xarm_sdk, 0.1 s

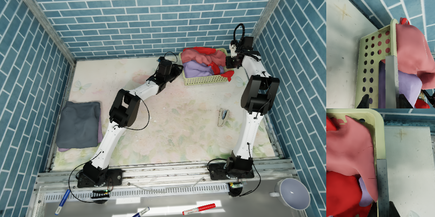R 594 -415 85, 57 -3 -82, 3 -100 5, 14. L 580 -117 75, 68 -62 -38, 3 -50 87, 37. Camera -86 6 868, 46 -1 -89, -5 -100 -1
right.set_servo_cartesian([593.7, -414.7, 85.3, 176.4, -35.0, 3.7])
right.set_gripper_position(126)
left.set_servo_cartesian([580.2, -116.5, 74.6, 113.7, -18.6, 39.7])
left.set_gripper_position(329)

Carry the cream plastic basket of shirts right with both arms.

right.set_servo_cartesian([581.9, -492.9, 97.7, 173.4, -35.9, -0.1])
right.set_gripper_position(0)
left.set_servo_cartesian([586.1, -55.2, 120.2, 115.0, -21.9, 42.8])
left.set_gripper_position(326)
